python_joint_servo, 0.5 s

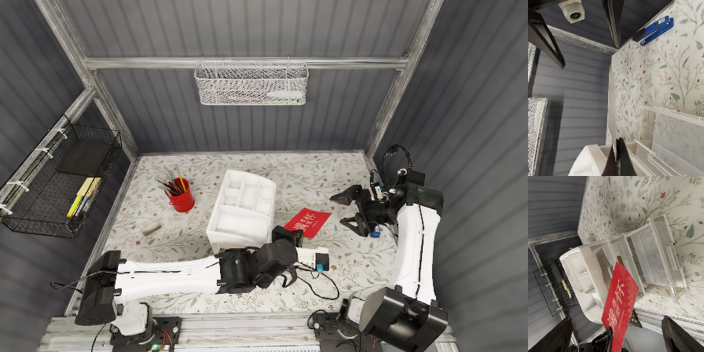R joints -26 73 78 -85 -52 20, 249 -276 276, 43 67 -61, -44 -43 -79, 78. L joints -80 97 76 -6 -37 53, 190 -156 257, 72 -59 -36, -48 -5 -88, 2. Camera -118 -56 886, 63 -1 -77, -2 -100 -1
right.servo_j([-0.462, 1.274, 1.354, -1.481, -0.906, 0.344])
right.gripper.move(0.078)
left.servo_j([-1.391, 1.687, 1.332, -0.107, -0.654, 0.933])
left.gripper.move(0.002)

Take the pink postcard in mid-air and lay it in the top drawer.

right.servo_j([-0.390, 1.330, 1.273, -1.430, -0.956, 0.034])
right.gripper.move(0.097)
left.servo_j([-1.564, 1.580, 1.506, -0.680, -0.863, 0.873])
left.gripper.move(0.000)
